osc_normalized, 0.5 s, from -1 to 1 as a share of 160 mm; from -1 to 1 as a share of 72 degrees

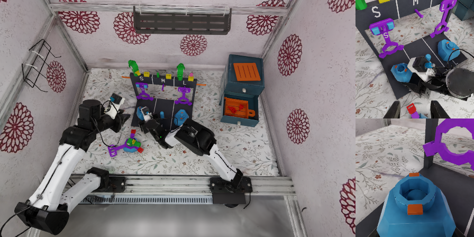R 365 139 36, 79 52 -33, 54 -84 -3, 65. L 256 190 258, 67 -47 -58, -57 -82 0, 37. Camera -150 -33 972, 48 -1 -88, 0 -100 2

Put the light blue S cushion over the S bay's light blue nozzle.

[-0.004, -0.004, -0.053, 0.002, -0.001, 0.000, 0.48, 0.000, 0.000, 0.000, 0.000, 0.000, 0.000, 0.22]
